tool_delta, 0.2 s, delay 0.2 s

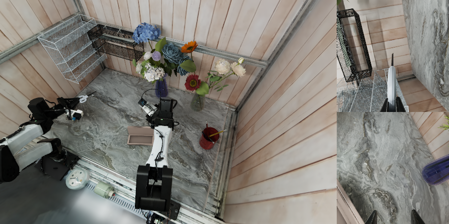R -87 653 467, -46 57 68, 62 -35 71, 37. L -529 685 572, 54 20 82, -23 97 -8, 7. Camera 860, 1 82 58, 100 -1 0

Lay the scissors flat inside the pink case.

R510481515522500485499 L561496508498514506493
